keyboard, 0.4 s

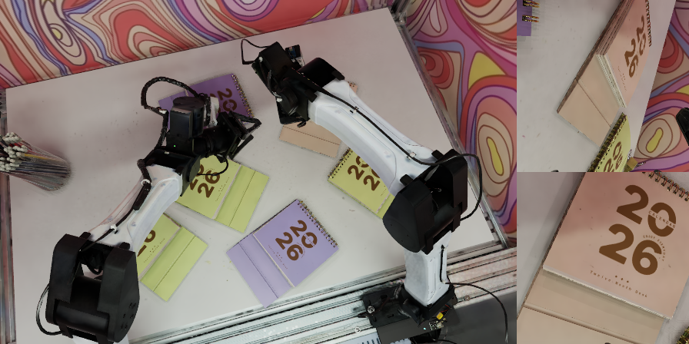R 109 673 358, 24 88 41, 95 -29 8, 0. L -15 698 310, 74 50 45, 39 -86 32, 49. Camera 790, 0 96 29, 100 0 0

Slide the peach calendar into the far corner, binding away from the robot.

R> a29 f22 w33 k4 q11 j2
